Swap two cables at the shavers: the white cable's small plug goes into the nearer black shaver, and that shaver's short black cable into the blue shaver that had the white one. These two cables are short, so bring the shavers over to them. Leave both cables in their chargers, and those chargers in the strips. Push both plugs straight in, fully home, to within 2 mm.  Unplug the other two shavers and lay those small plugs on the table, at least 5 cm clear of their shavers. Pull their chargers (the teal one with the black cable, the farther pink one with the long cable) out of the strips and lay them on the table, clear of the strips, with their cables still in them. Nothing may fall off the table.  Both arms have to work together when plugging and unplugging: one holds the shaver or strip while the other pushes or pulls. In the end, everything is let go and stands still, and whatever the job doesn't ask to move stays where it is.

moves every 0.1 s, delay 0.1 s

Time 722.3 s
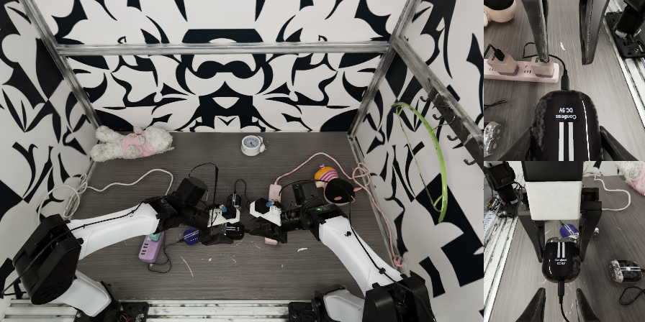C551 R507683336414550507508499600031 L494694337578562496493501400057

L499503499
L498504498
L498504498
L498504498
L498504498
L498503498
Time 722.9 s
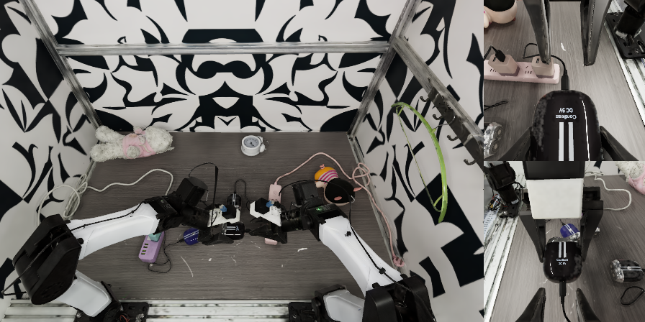C551 R507683336414550507508500600031 L494694337578562496493501400057

L499502499
hold
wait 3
R495510501504500501500
R491520502508500501500
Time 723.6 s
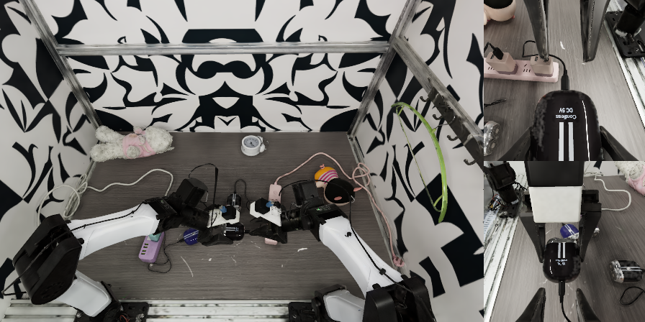C551 R507684336413550507507499600031 L494695337578563495494501400057

R490524503505500500500
R492518510502501499500
R495508514
R498505511
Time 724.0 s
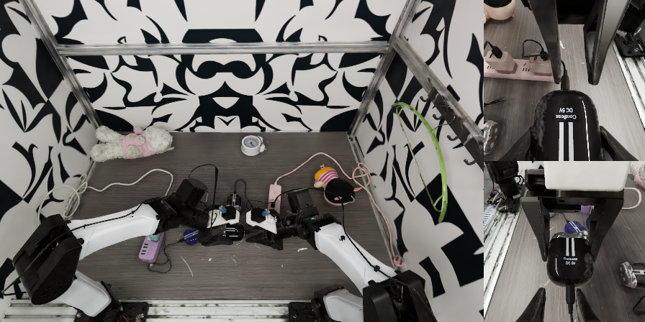C551 R504691334413549505505498600031 L494695337578563495494500400057

R500502509501503499470
R500501507501502499469
R500502505500502499488
R500502504499502499492 L501499502
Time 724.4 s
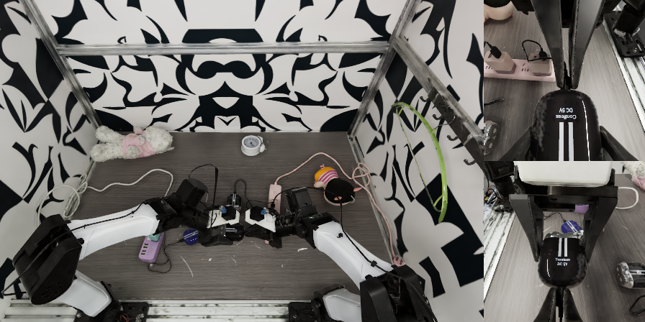C551 R504690335413549507505496600009 L494695336578563495493500400057

R500502504500502499492 L501499502
R500502504500501499492 L501499502
R500501503 L501499501
R501501502 L501498501
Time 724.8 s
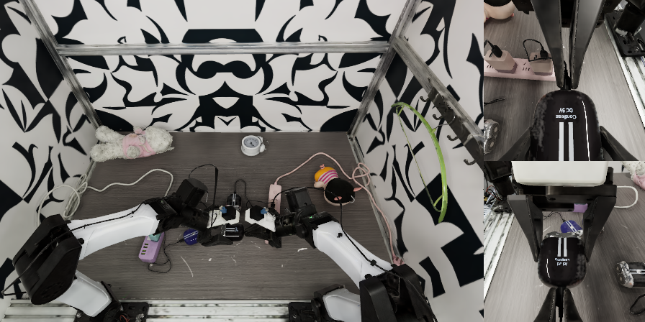C551 R504691336413549507506497600009 L494695337577564496494500400057

R503502502500502498492 L497503500499499502490
R505504503499503497492 L492509500498498505490
R507506503499504496492 L487514500496497507490
R508508503498504495492 L483519499495496510490
R509509503498505495492 L479522499494495511490
R510510502497505494492 L476525498493494513490
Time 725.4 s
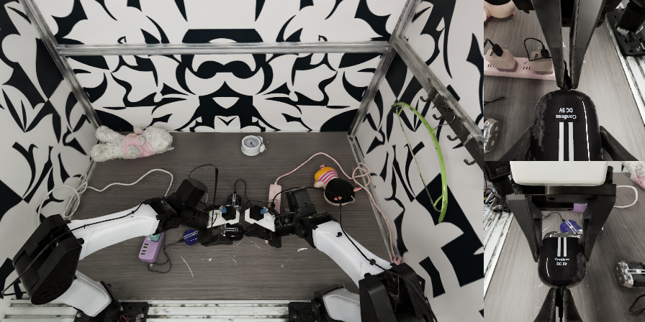C551 R504691336413550507506497600009 L493695337577564496495500400057

R511511502497505494492 L474527498493494514490
R511511502497506493492 L472530497492493515490
R511511502497506494492 L471530497492493515490
R511511502497506494492 L471530496491493515490
R511510502496504490492 L460527496492488514490
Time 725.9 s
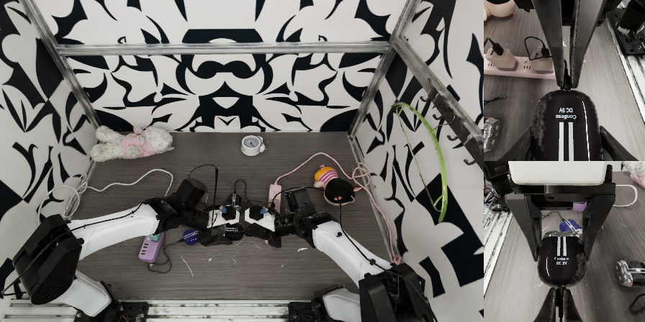C551 R504691336414550507507497600009 L493696337577564496495501400057

R511508502495502487492 L449524496492482513490
R512507502494500484492 L450524495491475513490
R509502500495497484492 L465519494492473510490
R506498497496494486492 L485513493494474505490
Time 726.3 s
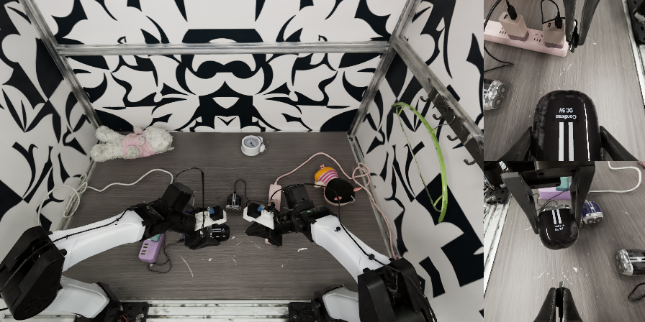C551 R506693338421561506509501600009 L481699337571570508515497401057

R505497495496493487492 L491511494495473503490
R504499492496492487492 L492509498496471502490
R504500492496492487492 L493506501497470501490
R504501492496492487492 L493506502498469501490
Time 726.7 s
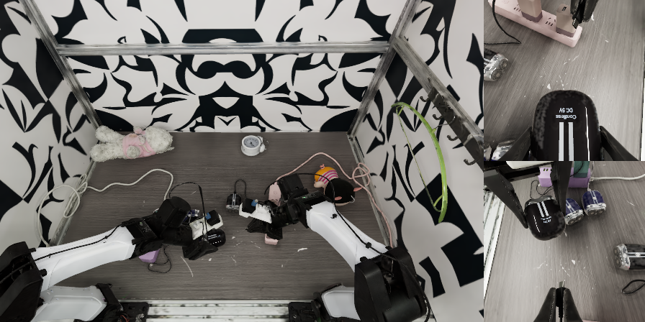C551 R506692339429570501504503600009 L479701333566572521537493407057

R504502493496492487492 L491507503499469501490
R504505492496491488492 L490508503499469501490
R505506492497491488492 L489509504499468501490
R505509492497491488492 L488509504500468500490
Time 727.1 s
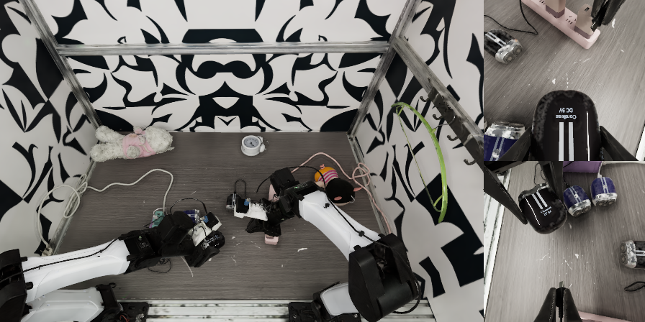C551 R506693339438578494497506600009 L479702330559572536559492419057

R504509493497491488492 L487510504500467500490
R504512494497491488492 L486511505501467500490
R504513495498491488492 L486510505501467500490
R505516495498491488492 L484514505501466501490
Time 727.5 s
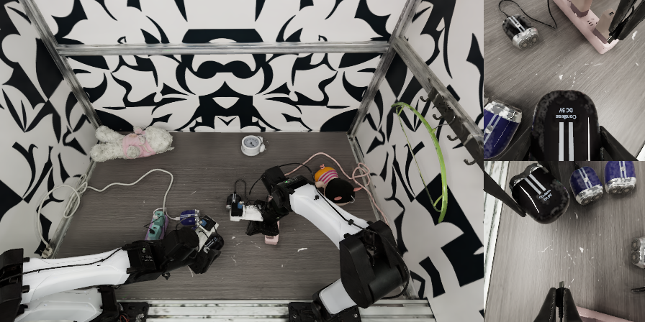C551 R506698338449585488491509599009 L478702328550571549577489437057

R504517495498491488492 L482518504501466503490
R504519495498491488492 L481519504501466504490
R504520495499491488492 L481516504502467504490
R504520496499491488492 L483512505503467503490
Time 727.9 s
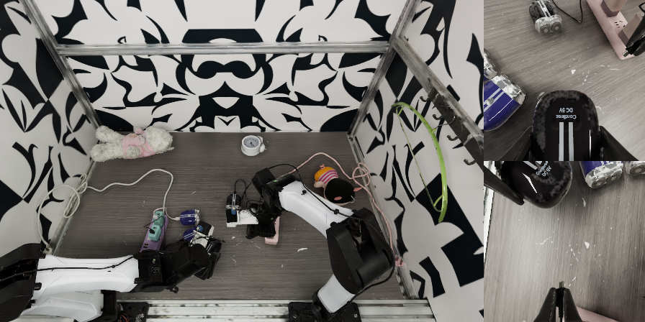C551 R506705338460590483485512598009 L476708326536573559591488460057

R504519497499491488492 L483511504504467503490
R504519499499491489492 L481512503504467504490
R504519498499492490492 L478514502504467505490
R504520498496493491492 L476514502505468505490
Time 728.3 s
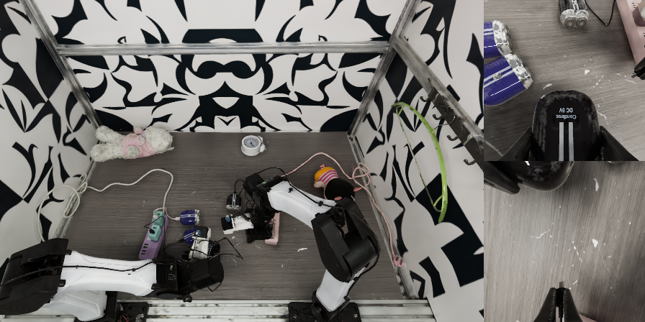C551 R506712337473594480480515597009 L477711325520573565598485487057

R503520498495495493492 L475514501505468506490
R502514499495496495492 L475516502506475509490
R502508498496497497492 L476516503506481512490
R500502498497497499492 L476515504506487514490
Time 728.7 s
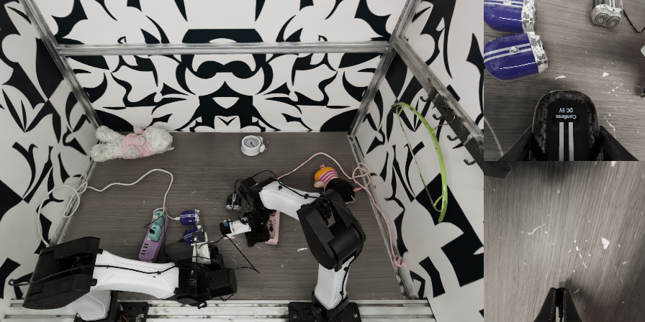C551 R507719337480595476479520596009 L476716324505574567598483511057

R500500497497497500492 L478512504506491515490
R501500496497497500492 L480509504506494515490
R501501496497497500492 L481508504506497515490
R501502496496497499492 L481508504506498516490
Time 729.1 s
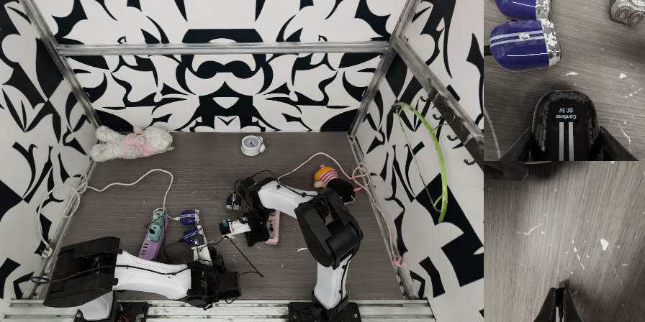C551 R507719338480595475479520596009 L475720324498575567597486519057

R501503496496497499492 L481508504506500516490
R501503496496498499492 L482507504506500516490
R501501495496498499492 L482504504506500515490
R501500495497498500492 L482504504505500515490
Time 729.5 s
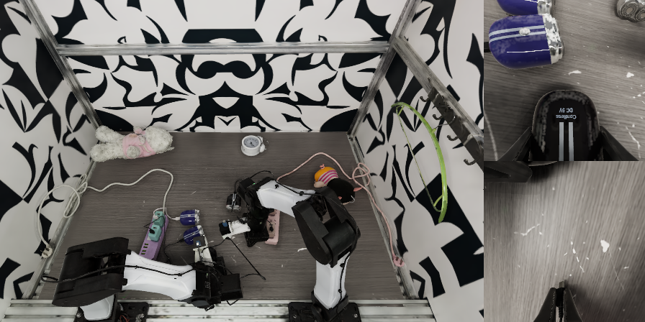C551 R507720338481595474479522595009 L475721324495574568597489519057

R501500495497498500492 L481504503504501514490
R501500495497498500492 L481504502504501514490
R501500495497498500492 L481504502504501514490
R501500495497498500492 L481504502504501514490
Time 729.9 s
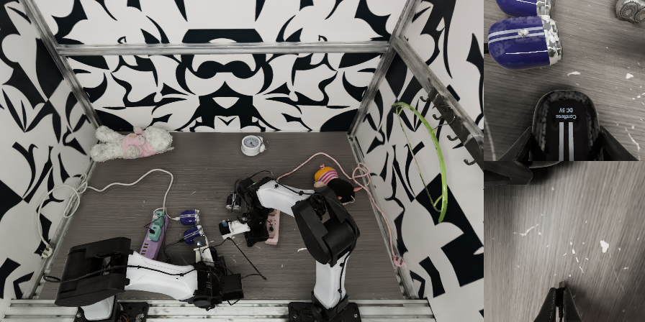C551 R507721338481595474479522595009 L475721325494573568598489519057

R501499495497498500492 L482503502503501513490
R501498495 L484503500501500510490
R501498496 L487503499500500508490
R500499497 L490503499499500506490
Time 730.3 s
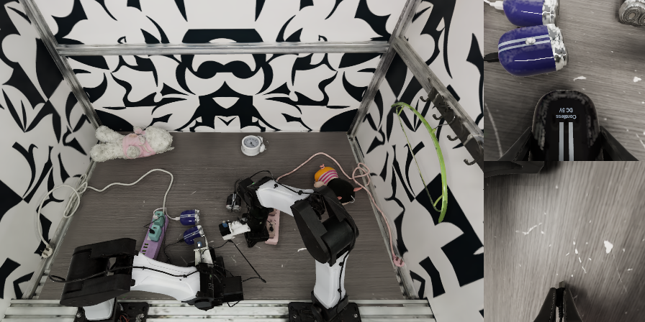C551 R507721337482594472477523595009 L472722326489569571598496519057

R500499498 L493502499499500504490
L496502498
L498502498
L500502499
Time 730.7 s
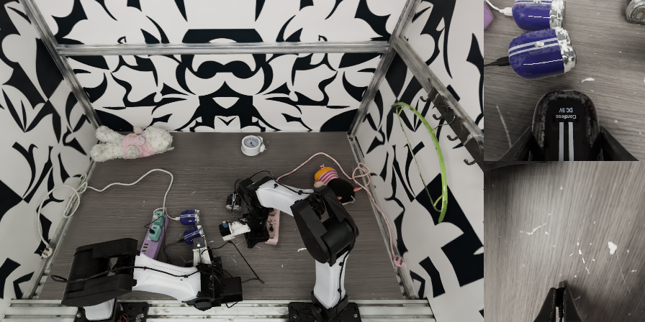C551 R507720337482594471477524594009 L470722325486569571598500519057

L500502499
L501502499
L501502499
L501502499
L501502499
L501502499
L501502499
L501502499
hold
R500500500500500500518 L501499499499500499532
R500500500500500500518 L500497499499500499532
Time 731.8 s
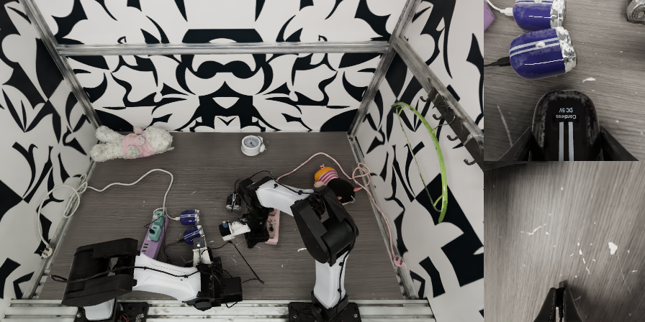C551 R507720337482594471477524594011 L470722325486569571598500519060

R500500500500500500515 L500496499499500499528
L500493501
L501481501502500493500
L501469501503500487500
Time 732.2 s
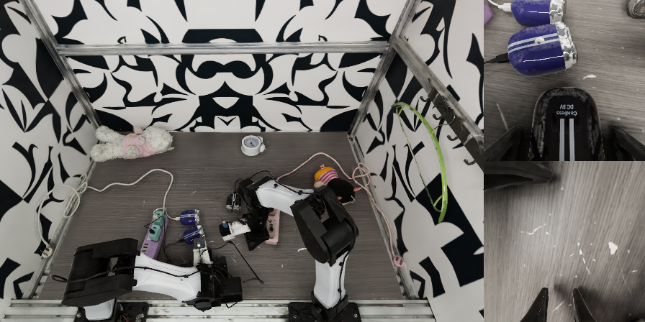C551 R507720337482594471477524594026 L470722325486570570598501519088

R497491499503499502500 L502455502504500481500
R495482498506498504500 L506443504506499476500
R490467495511496508500 L508441505505500474500
R487453493516494511500 L505444505504502474500
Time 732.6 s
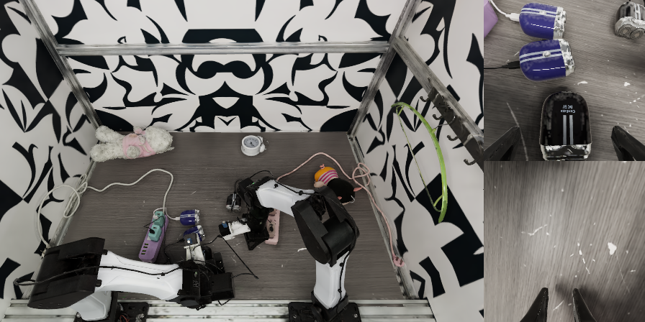C551 R506718337480594474475521595026 L471710324501572570596481519088

R490462493513496509500 L498447507505502476500
R495479496507498505500 L495446509506503479500
R501497497 L495451511507502482500
R502503496 L491452513508501486500
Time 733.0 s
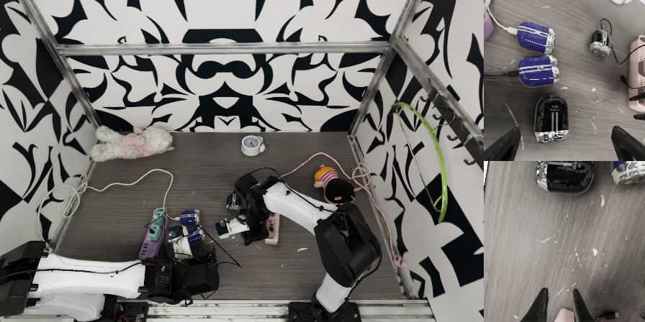C551 R503707336473595484470508595026 L469696324518569570591461516088

R502503497 L487453515509500489500
R501503497 L482450517510500490500
R501502498 L485460514509500493500
L483459514509500494460
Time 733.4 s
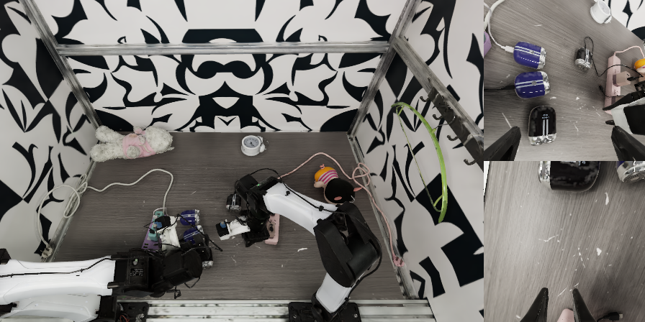C551 R504708335474595483470509595026 L465685328525563573586451513088

L481459515509500494460
R498499502 L477452518509500492461
R498498502 L483456514508501492481
R498498502 L484458518507503491490
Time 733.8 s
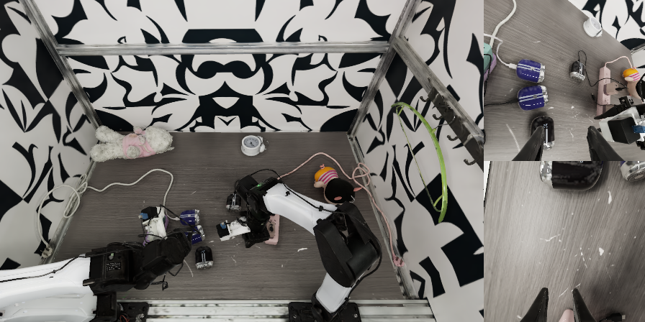C551 R504708334474595483470509595026 L458677331528559576584446511032

R499498502 L484458522506506489500
R499498502 L480452528507507486500
R499499501 L483453531506513481500
L489459533505519479500
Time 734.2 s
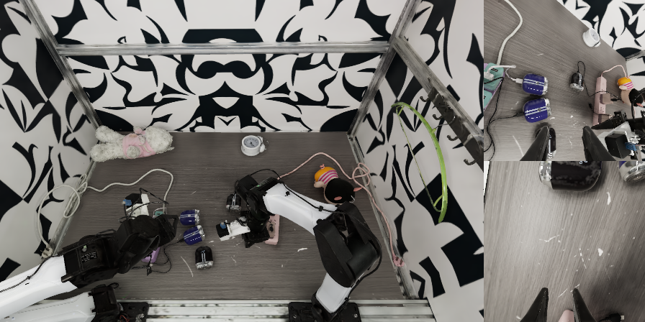C551 R503708335474595483470509595026 L449672339533559574579440513031

L500465525506519483500
R491487499504498504500 L508469523507525482500
R483475497508495508500 L512472525506529481500
R471475505506498511500 L503474532506525480500
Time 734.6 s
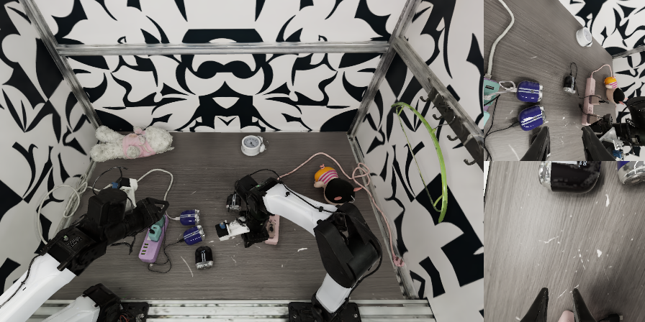C551 R502706334472595485468506595026 L443672349549559565570430511031

R463481516503502513500 L506473530508525481500
R462490524499505512500 L512467523512525483500
R459497526497506512500 L511465524514523484500
R458499525496506512500 L506470528514521486500
